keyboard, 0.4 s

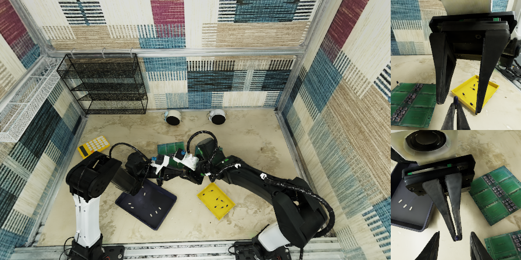R -50 755 399, -71 67 21, 31 3 95, 37. L -67 772 404, 100 0 -6, -6 -1 -100, 3. Camera 884, 0 77 63, 100 1 0

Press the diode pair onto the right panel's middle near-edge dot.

R> x1 L> x3
